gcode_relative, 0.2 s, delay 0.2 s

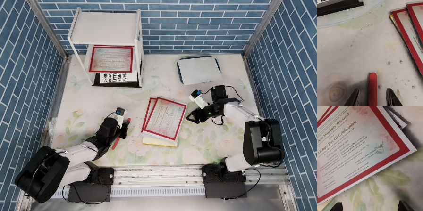R 283 -181 70, 17 59 -79, 61 -70 -38, 65. L 260 165 50, 73 -35 -59, -42 -91 2, 33. Camera -123 17 963, 46 -3 -89, -2 -100 2

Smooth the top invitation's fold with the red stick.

T1 G91 G1 X3.2 Y0.5 Z-4.9 A-5.4 B-1.9 C6.2 S74.8
T2 G91 G1 X10.2 Y5.4 Z11.6 A-5.8 B-1.0 C5.1 S39.7
